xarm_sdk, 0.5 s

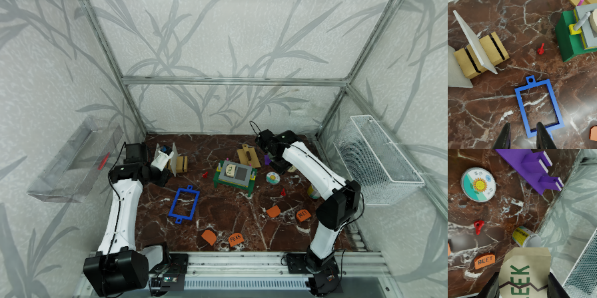R 340 -222 231, 30 -51 -80, 47 -66 59, 44. L 288 294 232, 51 -25 -82, -44 -90 0, 25. Camera -115 62 886, 64 -1 -77, 0 -100 1
right.set_servo_cartesian([340.1, -222.4, 230.9, 143.7, 2.5, 33.6])
right.set_gripper_position(392)
left.set_servo_cartesian([288.4, 293.8, 232.1, 179.9, -34.8, -26.2])
left.set_gripper_position(220)

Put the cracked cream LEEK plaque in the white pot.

right.set_servo_cartesian([324.6, -334.0, 223.1, 129.4, 44.9, 44.3])
right.set_gripper_position(0)
left.set_servo_cartesian([288.3, 293.9, 232.1, 179.9, -34.8, -26.2])
left.set_gripper_position(223)
